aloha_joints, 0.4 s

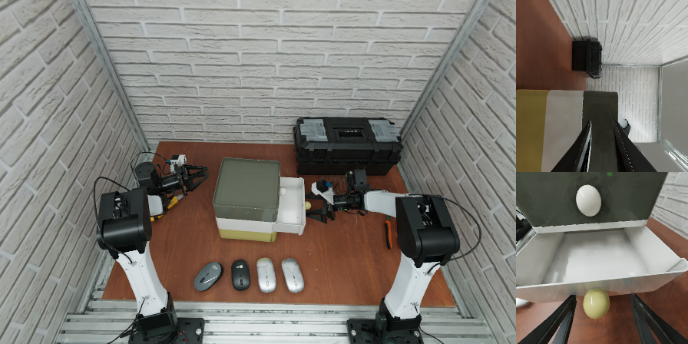R joints 6 111 61 -12 -63 -58, 376 -122 98, 14 91 -40, 99 -16 -1, 69. L joints 14 116 57 57 78 -89, 447 243 185, 42 -91 -1, 3 1 100, 30. Camera -122 59 880, 64 0 -77, 1 -100 1
[0.238, 2.027, 0.995, 0.995, 1.368, -1.562, 0.33, 0.099, 1.930, 1.064, -0.202, -1.097, -1.016, 0.76]

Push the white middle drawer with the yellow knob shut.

[0.238, 2.027, 0.995, 0.995, 1.368, -1.562, 0.33, 0.321, 1.959, 1.057, 0.217, -0.979, -0.594, 0.76]
